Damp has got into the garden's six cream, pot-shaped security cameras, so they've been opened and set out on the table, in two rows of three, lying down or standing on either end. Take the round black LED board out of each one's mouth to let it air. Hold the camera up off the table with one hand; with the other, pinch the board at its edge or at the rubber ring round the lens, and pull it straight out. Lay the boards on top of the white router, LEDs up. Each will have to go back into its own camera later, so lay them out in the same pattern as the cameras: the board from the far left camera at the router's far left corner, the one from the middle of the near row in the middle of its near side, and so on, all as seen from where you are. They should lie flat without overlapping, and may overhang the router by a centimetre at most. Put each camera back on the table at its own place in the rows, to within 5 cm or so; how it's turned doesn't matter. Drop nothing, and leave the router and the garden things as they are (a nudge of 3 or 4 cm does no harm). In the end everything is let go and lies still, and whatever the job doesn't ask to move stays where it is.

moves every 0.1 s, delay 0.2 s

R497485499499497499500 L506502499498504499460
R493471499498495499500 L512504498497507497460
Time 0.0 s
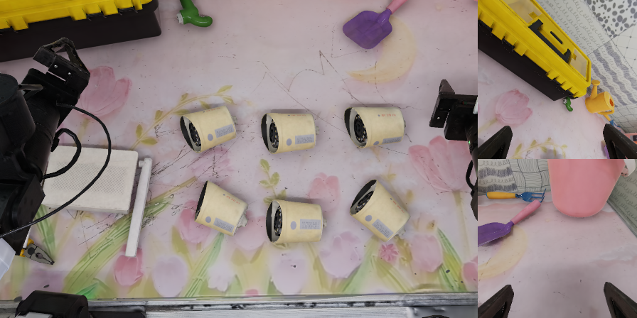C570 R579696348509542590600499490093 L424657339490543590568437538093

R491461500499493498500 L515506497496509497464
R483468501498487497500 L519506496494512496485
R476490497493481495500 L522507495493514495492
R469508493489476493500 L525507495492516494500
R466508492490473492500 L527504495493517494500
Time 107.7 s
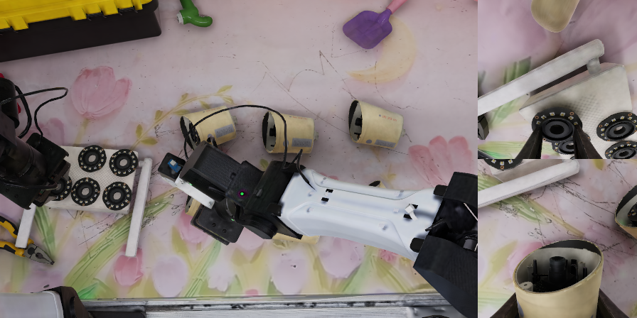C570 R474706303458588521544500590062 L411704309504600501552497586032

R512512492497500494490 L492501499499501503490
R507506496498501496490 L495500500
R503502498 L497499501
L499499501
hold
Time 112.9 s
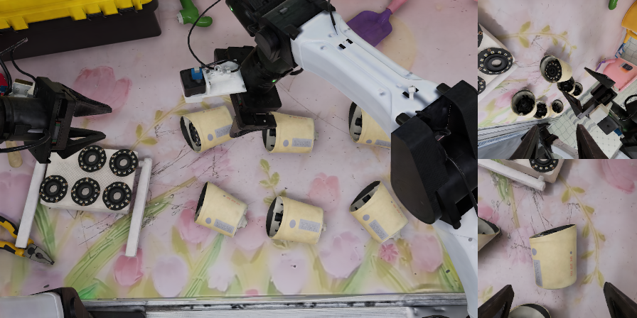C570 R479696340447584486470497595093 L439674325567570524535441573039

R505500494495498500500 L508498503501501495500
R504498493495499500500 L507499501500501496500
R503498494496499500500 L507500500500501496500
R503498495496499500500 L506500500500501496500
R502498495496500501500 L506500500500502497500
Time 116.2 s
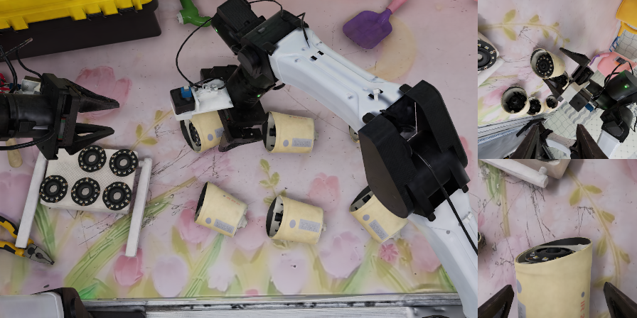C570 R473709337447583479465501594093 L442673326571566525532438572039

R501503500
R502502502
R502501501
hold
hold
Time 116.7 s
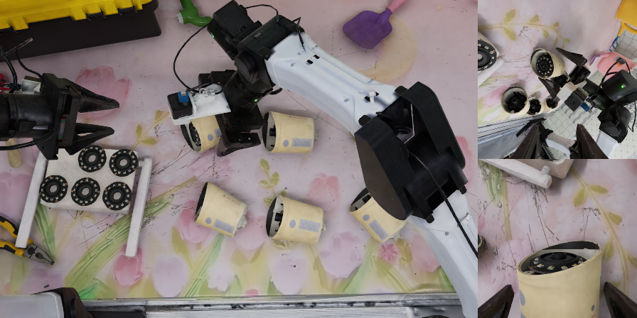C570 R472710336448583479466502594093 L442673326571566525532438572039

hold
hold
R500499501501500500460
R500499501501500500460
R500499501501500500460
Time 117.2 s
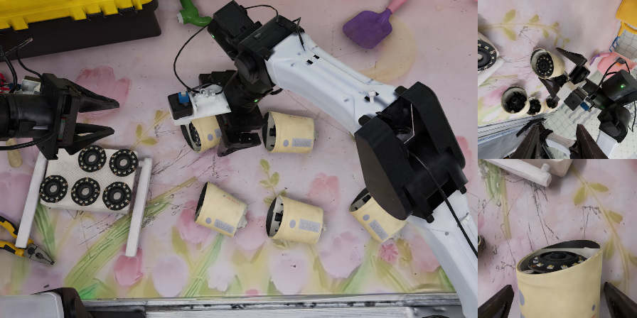C570 R473710336449583480466502594075 L442673326571566525532438572039

R500498500500500500460
R500498500500500500460
R500498500500500500460
R499483500500500502490 L503500499501501500500
R498468499500500503490 L507501499503501499500
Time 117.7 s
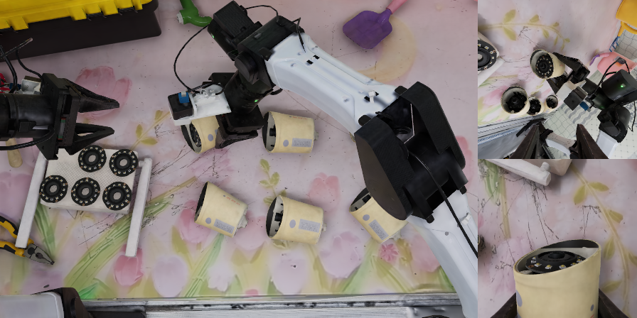C570 R473710336449583480466502594062 L442673326571566525532438572039

R496461500500500504490 L507500499503501499500
R489452497498499511490 L510498499505502498500
R484449495497499516490 L511493501508502498500
R485454493497499516490 L510492501508502498500
R484453493497500518490 L511490501508502497500
R484455493497500519490 L510490502508501497500
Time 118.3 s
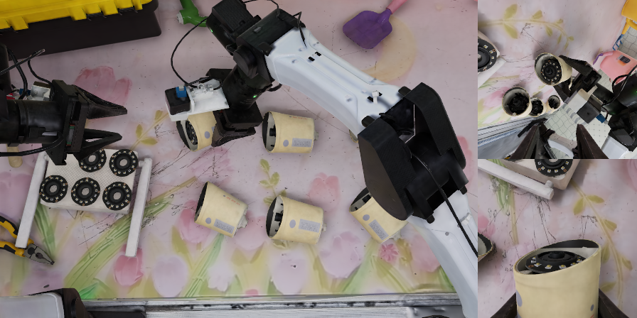C570 R471704335445580476465504594062 L444676325572565524533438571039

R483456494497500520490 L511490501507502496500
R485461498499499517490 L509490501506501497500
R485462498499499516490 L508489502506501497500
R487462499500499515490 L507490501506501497500
R488463497499499515490 L507490501506502497500
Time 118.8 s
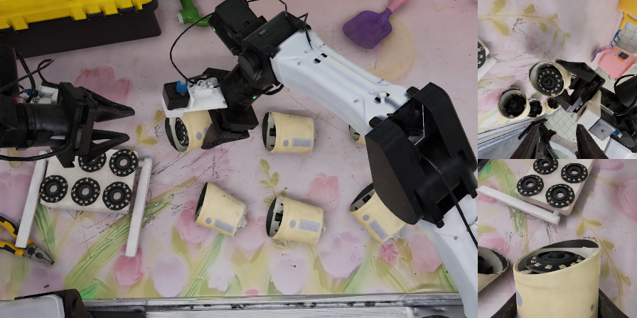C570 R467699332435571473466505594062 L447677325573563526533435568039

R489462498499499515490 L508490501506502497500
R488461498500499515490 L508490501506502497500
R488461498500499515490 L508490500506502497500
R490463499501499513490 L506490500506501497500
R492465500501499511490 L505489501505501497500
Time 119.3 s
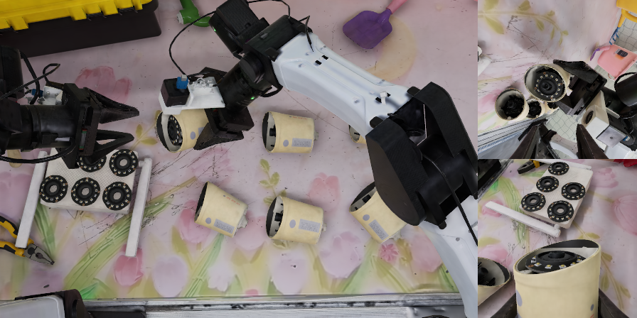C570 R465697331429564470466505594062 L448677325574562526533433567039

R494467500502499510490 L504489501505501497500
R495468500502499509490 L504489501504501498500
R496469500502499508490 L504490501504501498500
R496469501502499508490 L503491501504501498500
R496472501502499507490 L502494501503501498500
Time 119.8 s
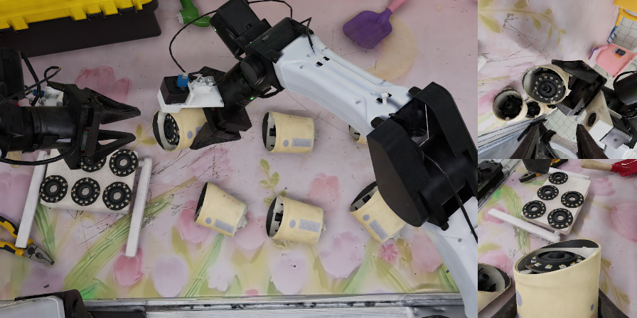C570 R464695331427561470466505594062 L449676324575561527532431565039

R497481501502500505490 L501497501
R498491501
hold
R501505500
R501505500
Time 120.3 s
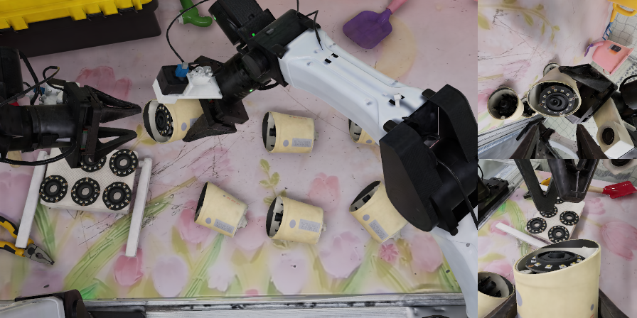C570 R462687331423557471465500594062 L450674325576559528531429563039

R501505499
R501505499
R501505500
R501503501
R500502501
R500502500
R500502500
R501502501
R501502501
R500502501
R500502500
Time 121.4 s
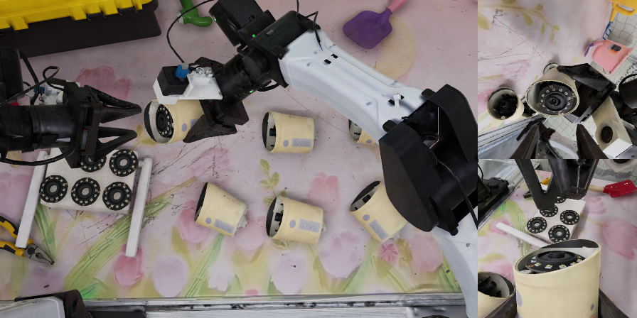C570 R463688330423557471465501594062 L450674325576559528531429563039

R500502500
R500502501
R500502501 L506506502
L510510504500501499500
L513514504
L509513503
L508512504497498499500
L507511504497498499500
L507512504497498499500
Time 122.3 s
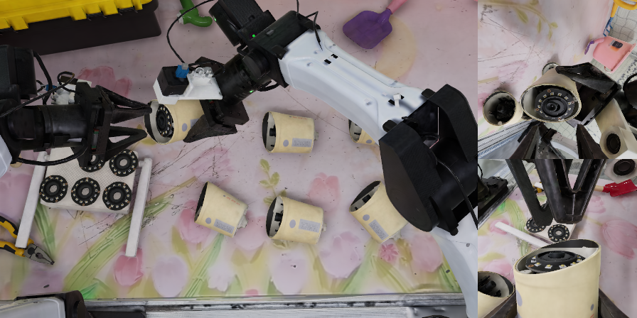C570 R463688331423557471465500594062 L453676326577557528532427561039

L507513503497498500500
L506512503497498500500
L506511503497498501500
L503511503497498501500
L502511502497498501500
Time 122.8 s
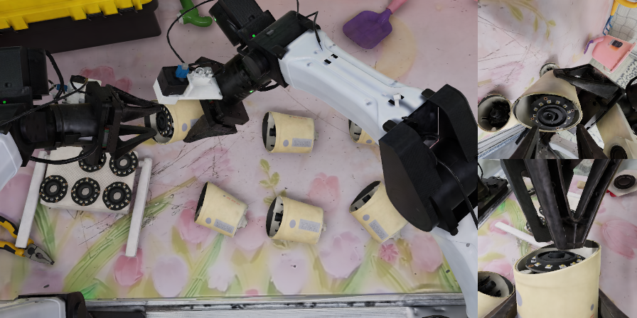C570 R463688331423557471465500594062 L457678327578556528531427561039

L500510501497498501500
L500509500497498501500
L500509499497498501500
L500509499497498501500
L500508499497498501500
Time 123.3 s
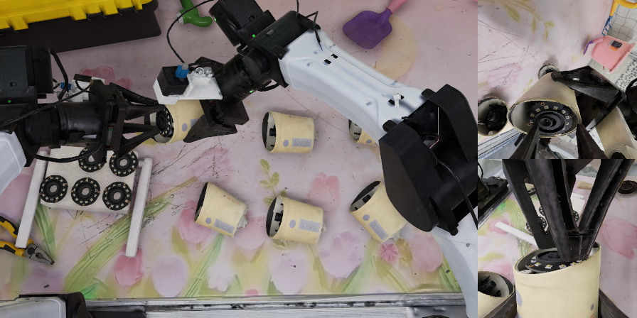C570 R463688331423557471465500594062 L457679328578556528531427561039

L499504500
hold
hold
hold
hold
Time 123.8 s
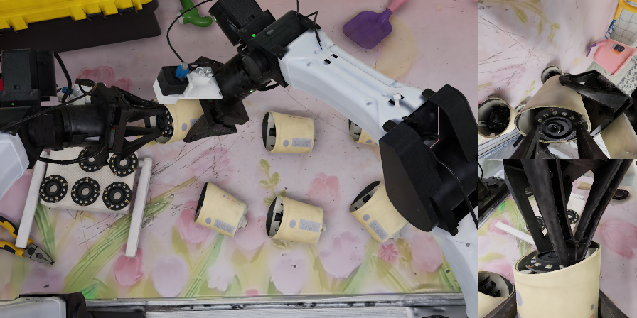C570 R463688331423557471465500594062 L457680328577557528530429563039

L502501500
L504503501
L504502501
L502501501
hold
hold
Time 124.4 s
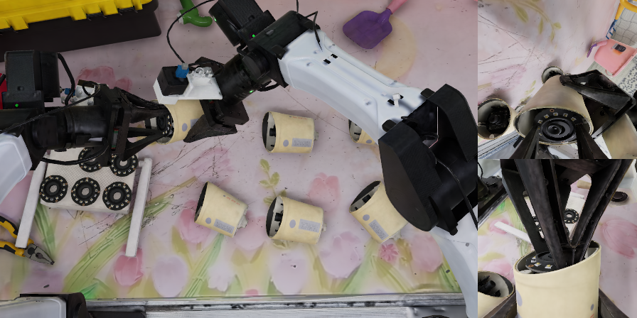C570 R463688331423557471465501594062 L458681328577557528530429563039

hold
L502501501
L503502501
L502502501
L502501500
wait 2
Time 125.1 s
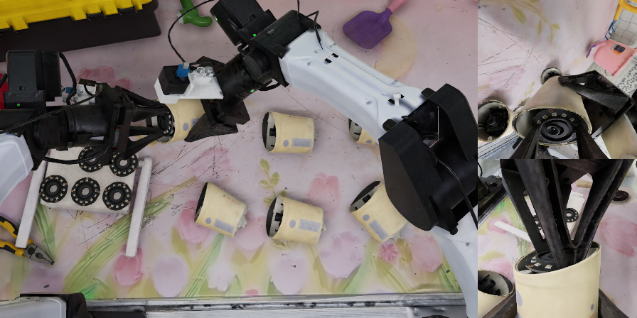C570 R463689331424558471466501594062 L458681328577557528530428563039

hold
hold
hold
hold
R499499499
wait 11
L500501499500501500461
L500501499500501500461
L500500500500501500469
L500500500500501500469
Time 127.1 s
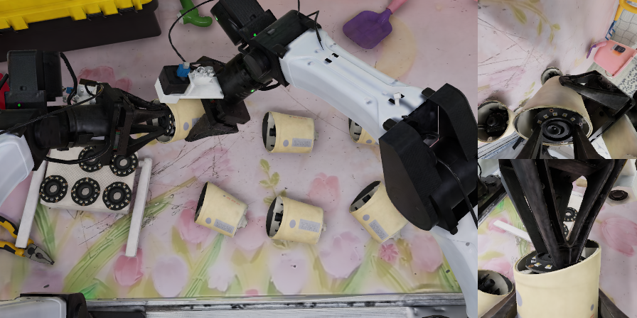C570 R463689331424558472466501594062 L458681328577558528530429563032

R499498499 L500500500500501500469
R500499500 L496496498
R501499500 L492493497
R503501501 L486488495
R506502502 L481483494
R510505504 L477479492
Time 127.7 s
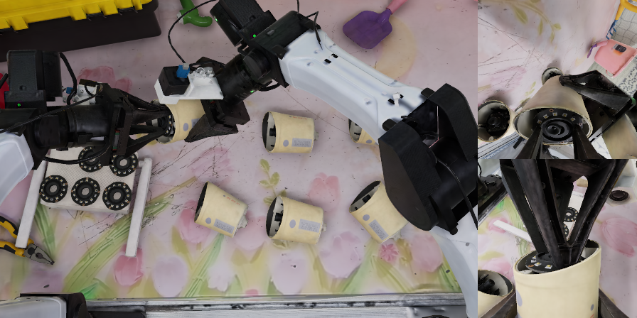C570 R463689331423557471465500594062 L458681327577558527531429563032

R514508505 L473475492
R519514508500504493490 L462481493499498507490
R522518511500506488490 L453488493498498514490
R519514510501506489490 L466492495499500513490
R518514509502506487490 L469505494496501517490
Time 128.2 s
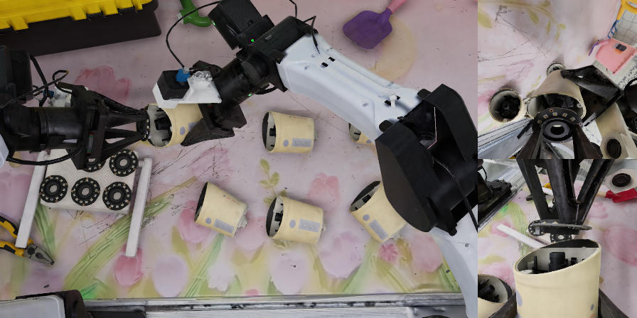C570 R462689330422555470463499593062 L448676325575560526533431565032

R518515510502507485490 L469514494493501520490
R520517510502508483490 L463516498493500524490
R520517511502509483490 L458517500494499526490
R521516512503509483490 L456517500494499527490
R520515512503510482490 L454517500493499527490
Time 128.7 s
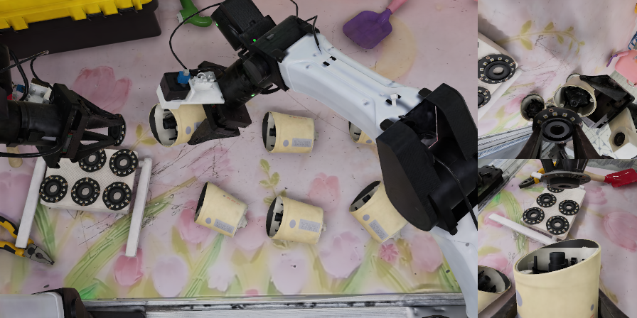C570 R464693332426562474467500594062 L439681324561577519549445567032

R520515510502510482490 L453517500493498528490
R520514509502510482490 L453517501493498528490
R519515508502509482490 L452516500493498528490
R518515508503509482490 L452515501493498529490
R517521508503508483490 L452515501493498529490
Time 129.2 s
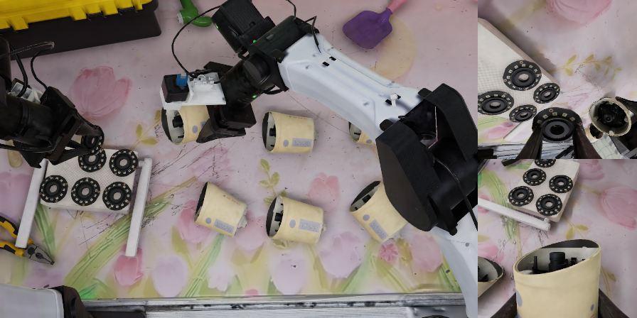C570 R468698334433572481474501597062 L426690323537593509563468571032

R517526508502508484490 L453514502494499528490
R517524507501507486490 L462508504497499522490
R516526506500506488490 L470508506500499517490
R515528504499505489490 L476508507501498513490
R514529503499504490490 L480511505501498511490
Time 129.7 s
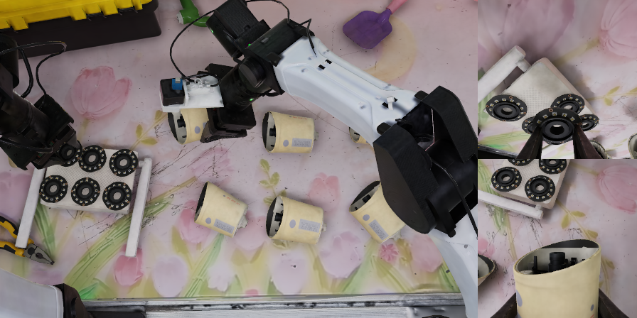C570 R469700336439578488479499598062 L415697322513599499569492572032

R515530501498504490490 L483513502500498509490
R515528500498504490490 L485511501500498508490
R514526501498504491490 L486508503501498507490
R514524501498504491490 L486507503501498507490
R514525501498503491490 L486507502501498506490
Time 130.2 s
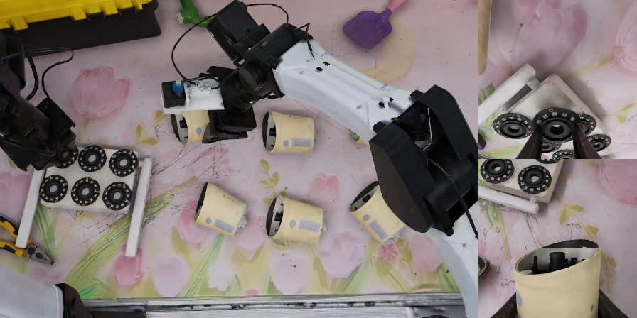C570 R469703336440579489480499598062 L413702322507600499570496572032

R514525500498503491490 L487508502500497506490
R514525500498503491490 L487506502500497506490
R515523500498503491490 L488503502501497506490
R514521500498503491490 L489500501501497505490
R514521500498503491490 L490498500501497505490
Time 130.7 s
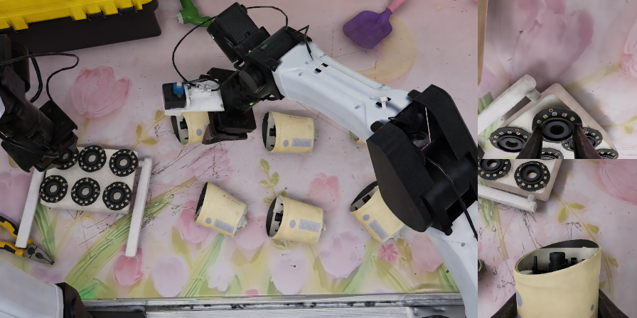C570 R469705337440579489480499598062 L412705323504600498570498571032

R515521500498503491490 L490497501501497504490
R515521500498503491490 L490497500501497504490
R514518499498503492490 L491497500501497504490
R511512499498502493490 L493497500501498503490
R507505500499502496490 L495497500
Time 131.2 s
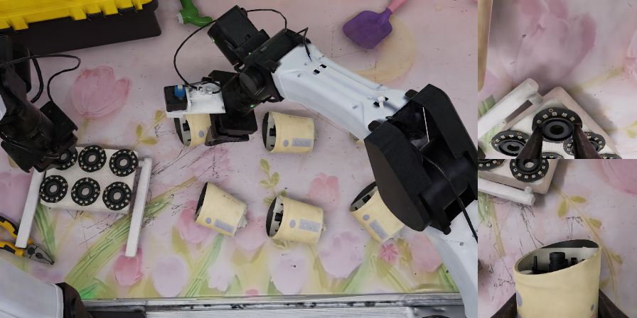C570 R471709336443581489481500598062 L411706323502600498570500571032

R504500501 L497497500
R502499502 L498497501
R502499502 L499497501
R501499501 L500498501
hold
